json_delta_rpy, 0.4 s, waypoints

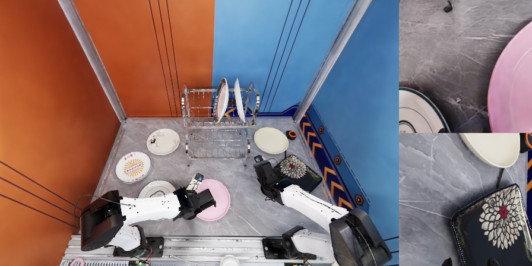R 294 -291 97, 66 -42 -62, 13 -75 65, 28. L 207 115 83, 66 14 -73, -27 -87 -42, 28. Camera -114 35 889, 64 3 -77, 1 -100 -2

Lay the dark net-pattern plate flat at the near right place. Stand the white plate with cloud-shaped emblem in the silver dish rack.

{"right": {"position": {"x": -30.5, "y": -36.1, "z": -20.6}, "rotation": {"roll": -12.4, "pitch": 18.4, "yaw": -1.7}, "grip": 0.28}, "left": {"position": {"x": -55.7, "y": 34.4, "z": -7.5}, "rotation": {"roll": 18.5, "pitch": 13.4, "yaw": 1.5}, "grip": 0.28}}
